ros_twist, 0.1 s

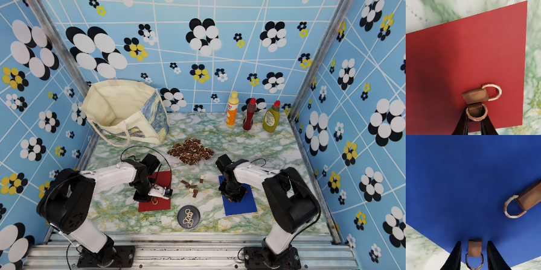R 232 -173 17, -1 0 -100, -52 -86 0, 29. L 231 192 19, -1 1 -100, -99 12 1, 14. Camera -120 -60 886, 63 1 -77, 1 -100 -1

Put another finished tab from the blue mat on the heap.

right_twist: {linear: {x: 0.000, y: 0.000, z: 0.000}, angular: {x: 0.00, y: 0.00, z: 0.00}}
right_gripper: {position: 0.009}
left_twist: {linear: {x: 0.008, y: -0.005, z: 0.065}, angular: {x: -0.02, y: -0.01, z: 0.01}}
left_gripper: {position: 0.010}
